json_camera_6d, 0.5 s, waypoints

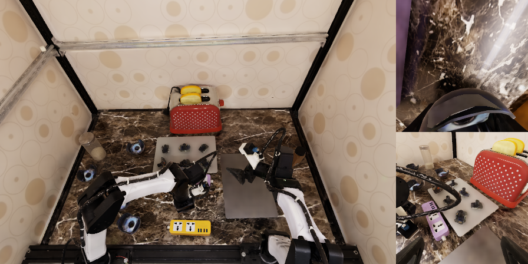R 147 110 816, -76 -24 61, 59 -65 48, 93. L -63 297 888, 3 61 79, 36 73 -58, 70. Camera 903, -3 -61 -79
{"right": {"position": [0.147, 0.110, 0.816], "rotation": [-0.282, -0.723, -0.631, 0.589, -0.649, 0.481], "gripper": 0.093}, "left": {"position": [-0.063, 0.297, 0.888], "rotation": [0.932, -0.304, 0.198, 0.362, 0.731, -0.579], "gripper": 0.070}}

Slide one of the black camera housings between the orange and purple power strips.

{"right": {"position": [0.147, 0.110, 0.816], "rotation": [-0.282, -0.723, -0.631, 0.589, -0.649, 0.481], "gripper": 0.093}, "left": {"position": [-0.040, 0.296, 0.890], "rotation": [0.949, -0.264, 0.173, 0.314, 0.746, -0.587], "gripper": 0.065}}
